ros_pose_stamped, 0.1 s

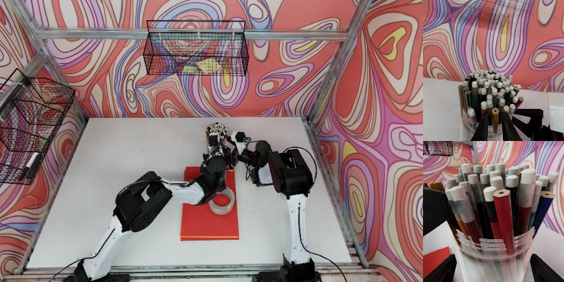R 499 -108 99, 53 85 -1, 85 -53 -2, 84. L 464 -87 168, 100 -5 1, -5 -98 18, 15. Camera -131 -46 894, 63 -2 -77, -2 -100 1
right_pose: {position: {x: 0.4990, y: -0.1077, z: 0.0986}, orientation: {x: -0.623, y: -0.341, z: -0.612, w: 0.347}}
right_gripper: {position: 0.0842}
left_pose: {position: {x: 0.4637, y: -0.0865, z: 0.1678}, orientation: {x: 0.701, y: 0.046, z: 0.707, w: 0.079}}
left_gripper: {position: 0.0149}

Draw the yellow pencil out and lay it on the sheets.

right_pose: {position: {x: 0.4987, y: -0.1076, z: 0.0984}, orientation: {x: -0.623, y: -0.341, z: -0.612, w: 0.347}}
right_gripper: {position: 0.0787}
left_pose: {position: {x: 0.4676, y: -0.0864, z: 0.1631}, orientation: {x: 0.705, y: 0.040, z: 0.704, w: 0.079}}
